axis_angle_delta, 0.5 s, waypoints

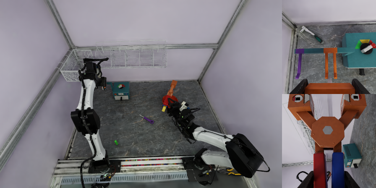R 352 -134 208, 94 33 -5, -8 9 -99, 41. L 519 361 243, 61 3 -80, -1 -100 -4, 65. Camera -106 77 873, 63 -2 -78, -3 -100 0

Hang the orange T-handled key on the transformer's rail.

right position: -0.2 0.4 -2.5; rotation: 0.44 -0.44 0.78 7.5; gripper: 0.0
left position: 2.1 -0.1 -2.7; rotation: -0.37 0.91 0.19 5.3; gripper: 5.0
